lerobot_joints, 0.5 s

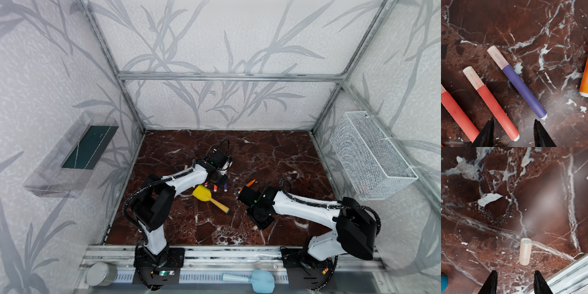R joints 56 86 52 -56 0 108, 135 -109 51, 0 0 -100, -80 -61 0, 38. L joints -36 103 69 -32 -2 1, 337 56 66, 34 -23 -91, -61 -79 -3, 41. Camera -112 59 884, 63 0 -78, 0 -100 1
{"right_j1.pos": 56.1, "right_j2.pos": 85.7, "right_j3.pos": 52.0, "right_j4.pos": -55.9, "right_j5.pos": 0.1, "right_j6.pos": 108.1, "right_grip.pos": 41, "left_j1.pos": -36.5, "left_j2.pos": 103.1, "left_j3.pos": 69.5, "left_j4.pos": -31.6, "left_j5.pos": -1.7, "left_j6.pos": 1.5, "left_grip.pos": 44}

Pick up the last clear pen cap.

{"right_j1.pos": 56.1, "right_j2.pos": 85.7, "right_j3.pos": 52.0, "right_j4.pos": -55.9, "right_j5.pos": 0.1, "right_j6.pos": 108.1, "right_grip.pos": 41, "left_j1.pos": -40.3, "left_j2.pos": 106.9, "left_j3.pos": 76.3, "left_j4.pos": -34.4, "left_j5.pos": 1.5, "left_j6.pos": 5.1, "left_grip.pos": 45}
